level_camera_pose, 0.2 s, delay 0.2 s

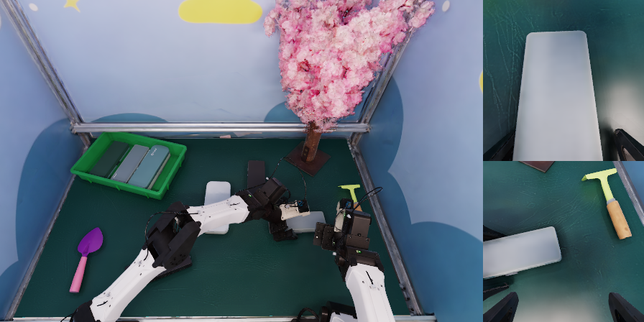R 298 791 388, 13 75 65, 98 0 -19, 92. L 188 876 458, 71 70 3, 4 0 -100, 92. Camera 891, 1 76 65, 100 -2 0
R574698347513575565598500481092 L547719365571570503504500400092

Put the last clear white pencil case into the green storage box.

L546720366570571504506500400059
